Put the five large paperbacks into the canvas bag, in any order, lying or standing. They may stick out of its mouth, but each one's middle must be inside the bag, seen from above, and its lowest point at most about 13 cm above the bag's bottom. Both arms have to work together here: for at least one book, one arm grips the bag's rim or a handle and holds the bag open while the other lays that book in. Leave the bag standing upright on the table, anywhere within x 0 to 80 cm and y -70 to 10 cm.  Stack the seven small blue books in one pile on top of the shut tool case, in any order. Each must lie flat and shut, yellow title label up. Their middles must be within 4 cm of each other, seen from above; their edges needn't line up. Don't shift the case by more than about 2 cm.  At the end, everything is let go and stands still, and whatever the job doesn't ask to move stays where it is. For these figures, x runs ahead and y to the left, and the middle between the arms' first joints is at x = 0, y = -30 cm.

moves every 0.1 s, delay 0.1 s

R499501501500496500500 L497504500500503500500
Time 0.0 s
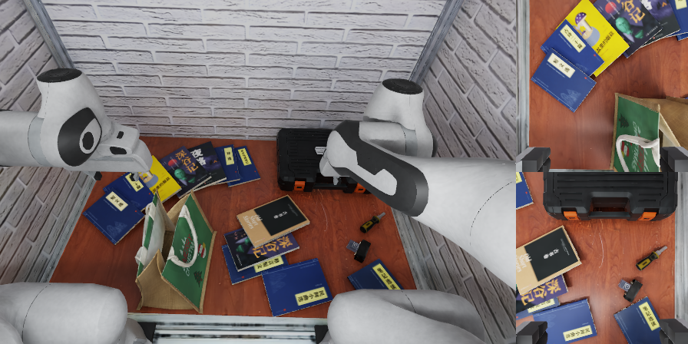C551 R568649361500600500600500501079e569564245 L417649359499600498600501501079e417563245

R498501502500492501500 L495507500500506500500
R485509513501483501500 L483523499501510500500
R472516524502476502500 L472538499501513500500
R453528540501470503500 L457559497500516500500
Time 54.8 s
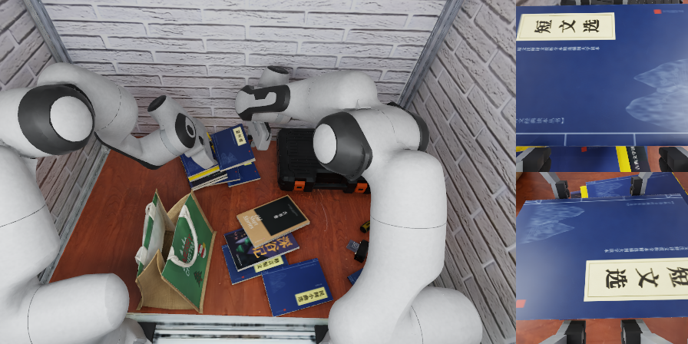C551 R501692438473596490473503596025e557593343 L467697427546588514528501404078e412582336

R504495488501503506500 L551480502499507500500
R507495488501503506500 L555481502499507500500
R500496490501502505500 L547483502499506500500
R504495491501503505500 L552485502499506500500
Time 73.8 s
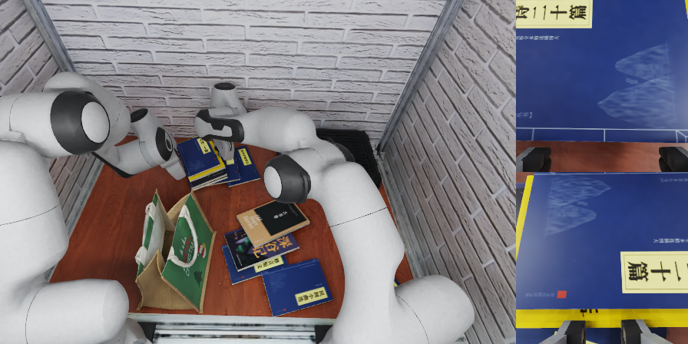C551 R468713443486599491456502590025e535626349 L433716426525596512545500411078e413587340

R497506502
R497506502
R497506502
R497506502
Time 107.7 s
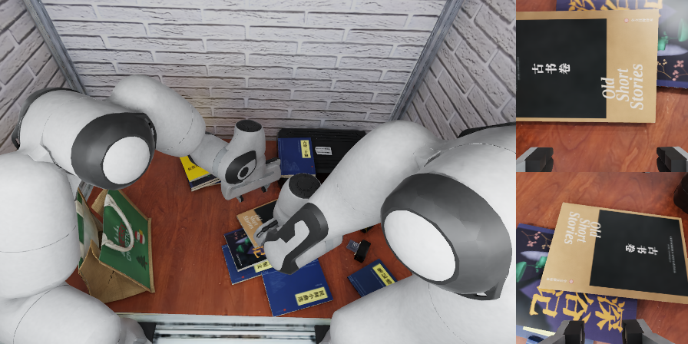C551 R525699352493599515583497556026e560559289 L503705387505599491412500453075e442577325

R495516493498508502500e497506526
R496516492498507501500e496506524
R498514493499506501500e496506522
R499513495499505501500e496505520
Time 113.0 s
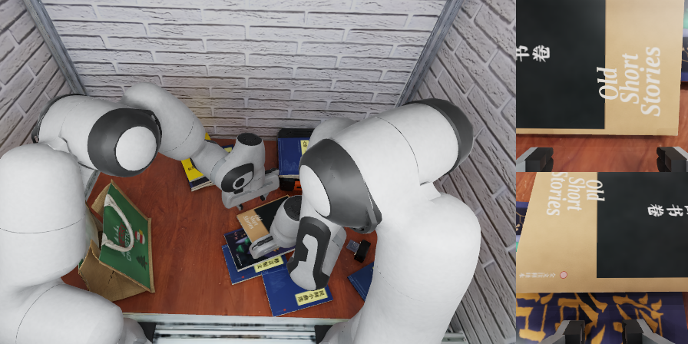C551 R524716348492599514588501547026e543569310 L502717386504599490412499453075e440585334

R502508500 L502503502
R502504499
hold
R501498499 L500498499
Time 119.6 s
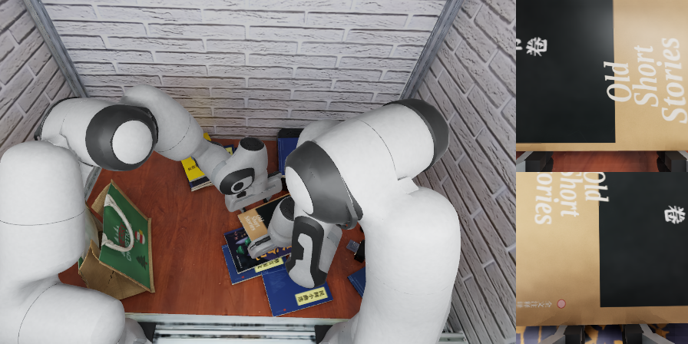C551 R523720349493599513588500547026e540572313 L505720385505600491412500453075e437588338

R487486522508500503500 L507493473495502499500
R485479522510500504500 L505486473494502498500
R483472522511500505500 L503480473493503498500e483487494
R482466521512500506500 L501475473492502498500e480484492
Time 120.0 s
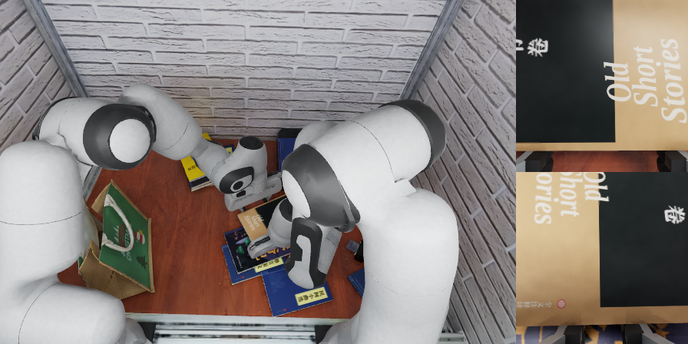C551 R522719349493599515589499547026e538572311 L505719385505599490412500453075e435588338

R481460521512500507500 L500471473492502498500
R481457520512500508500 L500471472493502498500
R481455518512500508500e518479466 L500473470493502498500
R483458515511500509500e517481470 L501477468492502498500
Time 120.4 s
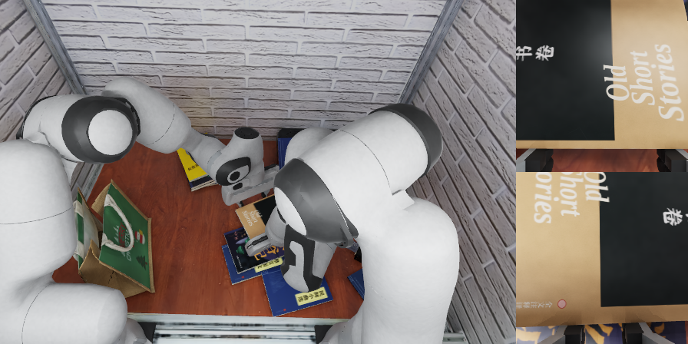C551 R521716351492597521589497546026e535571307 L503713386507599487412500453075e429586338

R483462513511499509500 L502482466492502498500
R484469511509500508500 L503488464492502498500e490489491
R485475511507500507500 L504492464493503499500e493490492
R486478512505500507500 L505495465494502499500
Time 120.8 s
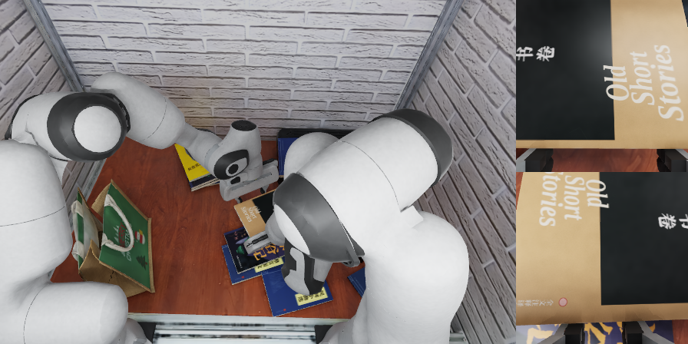C551 R520711351489595528589496546026e535569300 L502708387509598484412500453075e426584337

R487479514505500506500 L506497467495502499500
R488479515504500506500 L507498468496502499500
R488479514504500506500 L507498468496503500500
R488479514504500506500 L507498468496503500500
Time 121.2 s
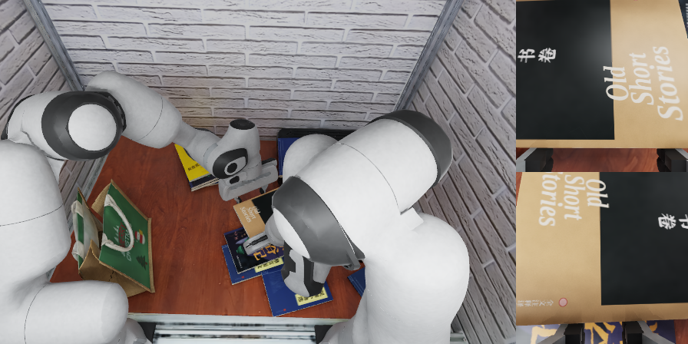C551 R519710351489595528588496547026e534569299 L501707386509598483412500453075e425584337

R488479514504500506500 L507498468496503500500
R484478515506500507500 L503498468494503499500
R480477515507500507500 L498498468493503498500
R469473514508500508500 L488495468492502497500
R461469514509500508500 L479492467490502497500e473490492
R464455513509499508500 L481479467490501497500e469485487
R470442513509499508500 L486466467490501497500
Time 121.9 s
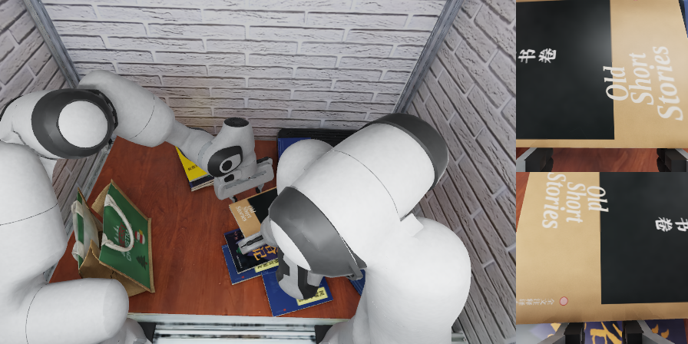C551 R515709351487594531589497546026e533569297 L498707386510598481412500453075e421584337

R478434511508499509500 L495456466490501497500
R485445505502499509500e579470489 L502467461491502499500
R490458500500500508500e564477490 L507465457491502500500e489480478
R493462496497499509500e556481479 L511478454491502500500e491487485
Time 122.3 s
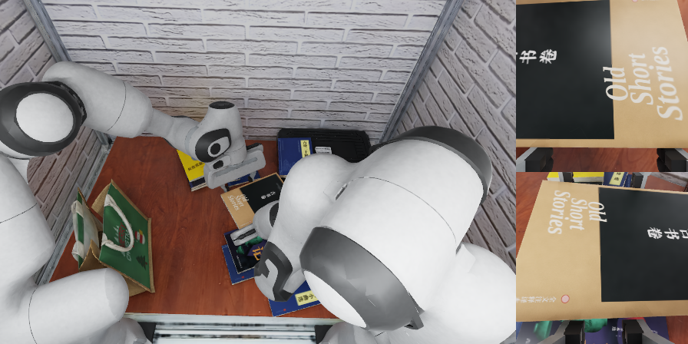C551 R510695355485589543588492547026e540563285 L491695389515596478413502451075e411580334

R495471496495499509500e545486483 L512488454491502500500
R501466505497498508500e542489482 L517487462491500499500
R506459512499497508500e542490485 L521483469490499499500
R515462525500495506500e541492499 L529485481490498499500e498508508
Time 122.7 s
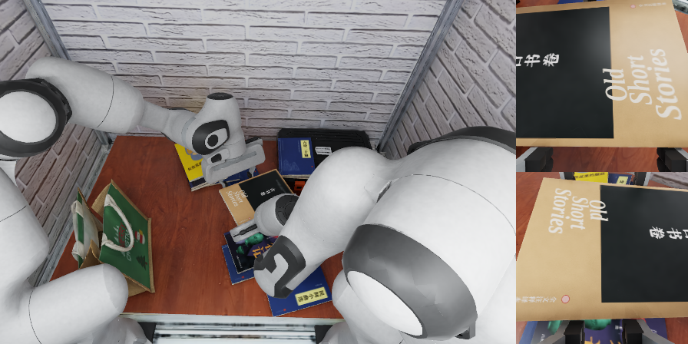C551 R509690354480589541587497548026e549560282 L491689389515596476413501451075e408579332

R524465537502494504500e539494511 L537488492491496498500e503516517
R524470536502494502500e533496514 L537494492492496497500
R529478543502493501500e535498528 L541501498492496496500
R531487547501493500500e536501542 L544506501492495497500
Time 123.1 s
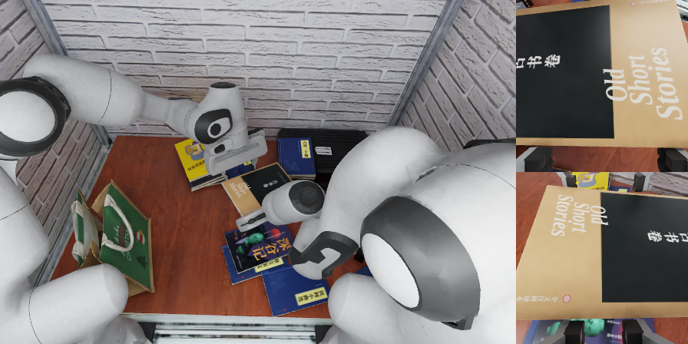C551 R513683359475588541585500552026e556559283 L493683393515596475415500448076e408580333

R524496540499495500500 L540508497492496498500
R518506538496495501500 L541508501493496498500
R511515534494494502500 L541506507494496498500e518528524
R503519527493495502500 L536507503494497498500e515524521
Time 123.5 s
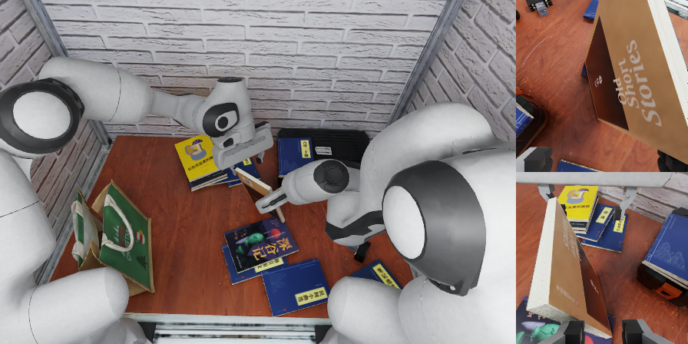C551 R524676371474585545582495557026e563558287 L499683400518595475417500444076e410585338

R506521531492495502500 L538508507494496498500
R508524534491494503500e524520572 L541508510494496498500
R504525528491495503500e520520566 L538508505495497499500
R505525533492494503500e520523567 L538508510495497499500
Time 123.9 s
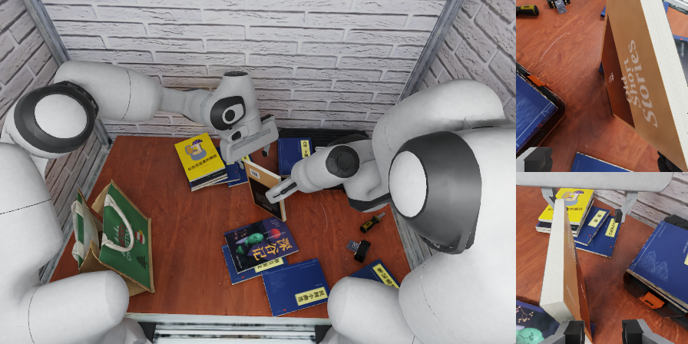C551 R530675380473586544579494561026e568560295 L505683407520595475420500439076e413591343

R506526536492494503500 L538508512496496499500
R501526530493495504500 L535507508496497499500
R500527527493495504500 L536506507496497498500
R500528523493495504500 L536504504496498498500
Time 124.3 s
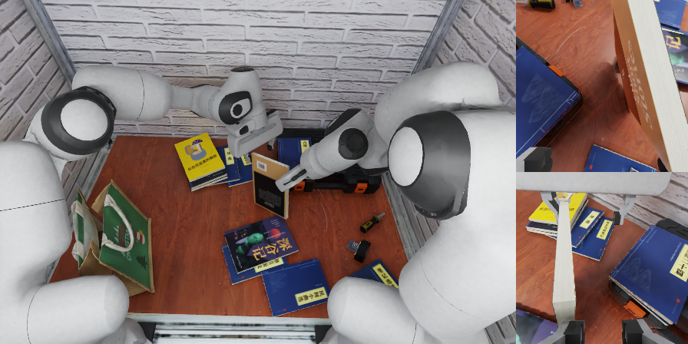C551 R536674388472587542577494564026e571562305 L509684414520595475423500436076e418596346

R499528521494495504500 L536502503496498498500
R497527518494496503500 L534500501496498499500
R494527512494496503500 L531498496496499499500
R492530508494496502500e516520534 L529500493497500498500
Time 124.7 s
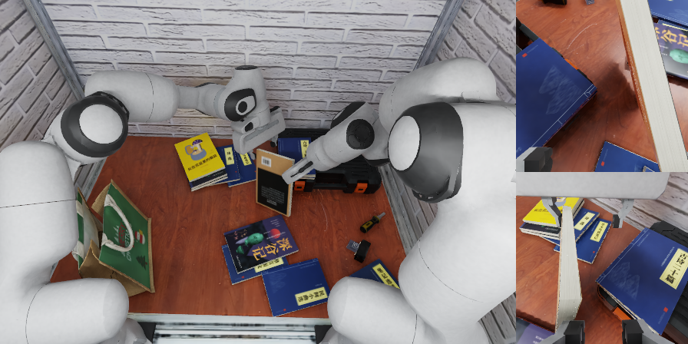C551 R540675395470587540575496566026e574565311 L512686419521594475425500434076e422601349

R489533505494497502500e516520533 L527501491497500498500
R486534505495498503500 L525502491
R485535505495498505500 L523504491
R485535503495499504500 L523503489497501499500
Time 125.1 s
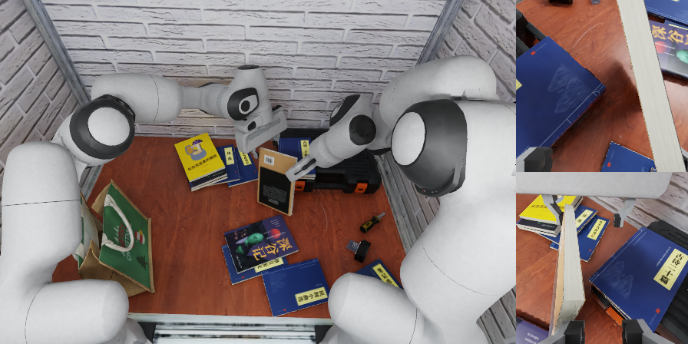C551 R542675398470587539573495568026e576567315 L514687422522594475426500432076e424604351

R484538500495499504500 L523505486497501499500
R483540498495498504500 L522507485497501499500
R481539496495498503500 L521507484497502499500
R480538495495498503500 L521506483497502499500
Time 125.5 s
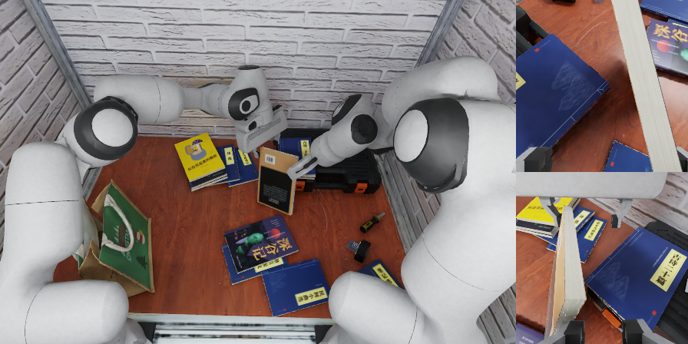C551 R543676400470587539574496567026e578568316 L515688423523594475427500432076e424605351

R480538494495498503500 L520504483497502499500
R479537494495498503500 L520503483498502499500
R479537493495498503500 L520502483498502499500
R479537493495498503500 L520502483498502499500
R479537493495497503500 L520502483498502499500
R479537493495497503500 L520502483498502499500
R479537493495497503500 L520502483498502499500
R479534494495498503500 L522499483
R479532495495498503500 L524496482498501498500
R477528494496498504500 L524490479
R475523493497498504500 L524485477499500498500
R472521490497497504500 L521483474
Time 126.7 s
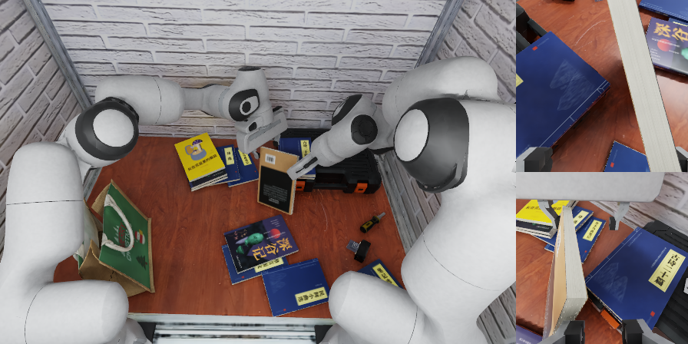C551 R543676400470587539574495567026e578568316 L515689423522594475427499432076e425606351

R470519487497497504500 L518481470498499498500
R468518483497497504500 L514478466498499498500
R467516479497497504500 L512476461499499498500
R466515476498497504500 L510474457499498497500
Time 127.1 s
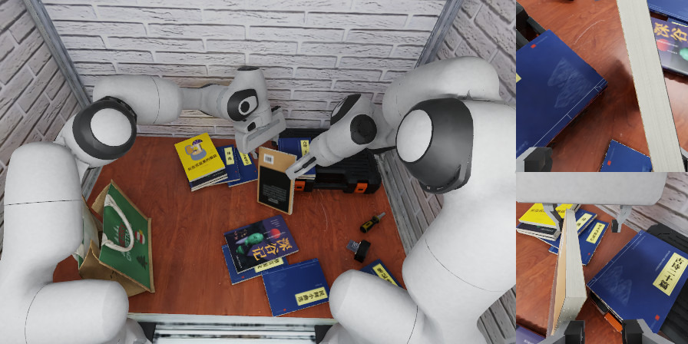C551 R541675399468586539573496568026e579568316 L513688422522594475428499431076e423605351

R465513473498497504500 L509473455499498497500
R466512473499497504500 L508473452499498497500
R468511473499497504500 L507474450498498498500
R470512479500497503500 L508477452498497497500
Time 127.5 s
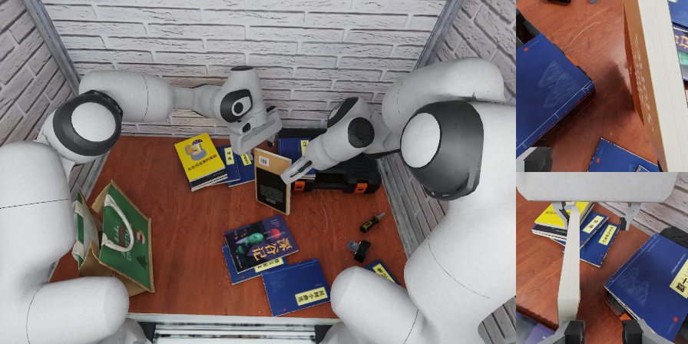C551 R536673394465586538571498571026e578566312 L509685418523594476429500430076e418600349

R472514484500497503500 L508479456498496497500
R473516494500496503500 L508481464497494497500
R473518501500495504500 L508482471497493497500
R474519507500494504500 L509483476497493497500
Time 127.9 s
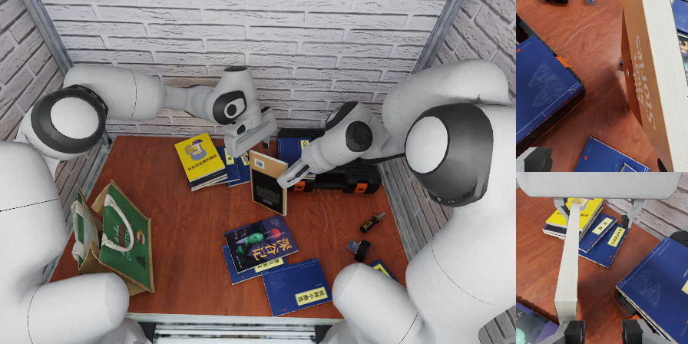C551 R533673390463585537568497573026e578565310 L506683415523595478430500428076e414595346

R473520511500493505500 L509484480497493496500
R471522513499492506500 L509485481497493496500
R472525513498492506500 L509486482498493496500e503480486
R474526509497493506500 L513486480498495497500e505481486
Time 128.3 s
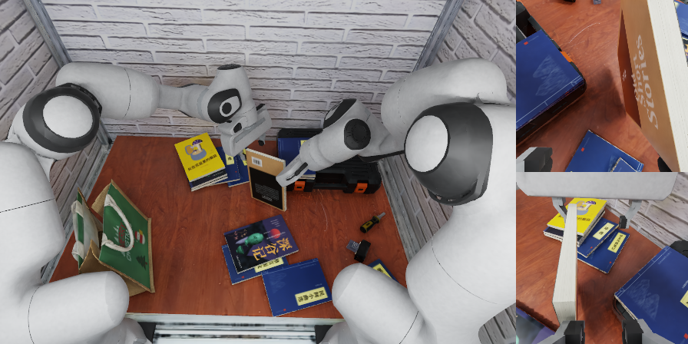C551 R532672393462584539565494576026e579566311 L502682416525594479436500423076e412593345

R474527507496493506500 L514487479498495497500
R474527506496493506500 L515487478498496498500
R475526505496494506500 L516487477498496497500
R474525505496494506500 L516487478498496497500
